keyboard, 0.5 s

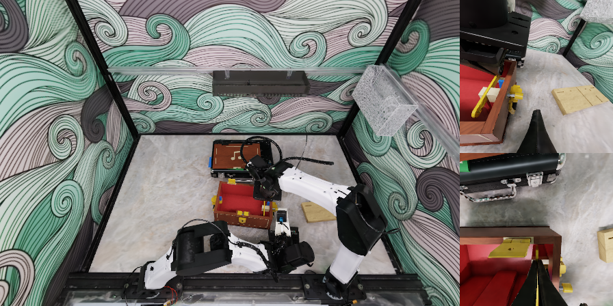R 136 774 440, 3 96 29, 99 1 -13, 3. L 201 778 345, 25 26 93, 95 -24 -18, 0. Camera 871, 0 76 65, 100 0 0

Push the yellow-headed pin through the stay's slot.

R> x3 L> d2 f4 w15
